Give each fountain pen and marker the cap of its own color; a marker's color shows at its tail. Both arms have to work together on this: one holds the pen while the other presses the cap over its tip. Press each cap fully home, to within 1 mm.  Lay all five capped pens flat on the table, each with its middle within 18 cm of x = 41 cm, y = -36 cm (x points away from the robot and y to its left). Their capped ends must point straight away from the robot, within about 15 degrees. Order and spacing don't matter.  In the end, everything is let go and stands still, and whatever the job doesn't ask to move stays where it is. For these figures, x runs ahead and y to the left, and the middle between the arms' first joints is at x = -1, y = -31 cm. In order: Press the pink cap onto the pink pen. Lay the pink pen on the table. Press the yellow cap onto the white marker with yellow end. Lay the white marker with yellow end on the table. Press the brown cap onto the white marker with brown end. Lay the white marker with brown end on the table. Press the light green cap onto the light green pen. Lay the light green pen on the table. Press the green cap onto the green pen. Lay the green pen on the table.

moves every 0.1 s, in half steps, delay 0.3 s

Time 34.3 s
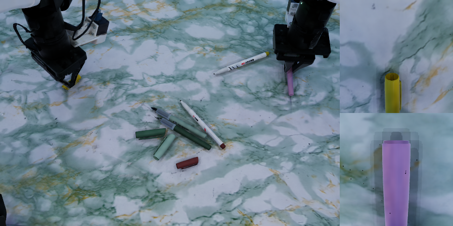C560 R563677376500600500600500491010 L448673365499600497572499431035

L503518510
L503520510
L503516510
L503512510
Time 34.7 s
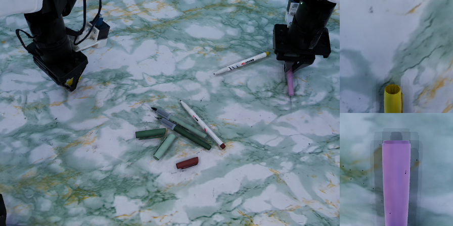C560 R563677376500600500600500491010 L448676365499600498572500431035

L503506508
L503504506
L503504506
L502504504
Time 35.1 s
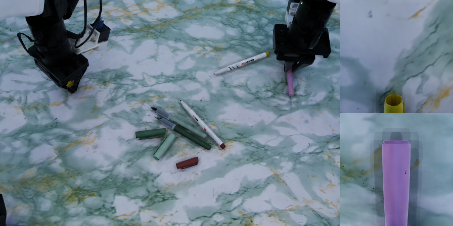C560 R563677376500600500600500491010 L448677365499600499572500431035

L503502506
hold
hold
hold
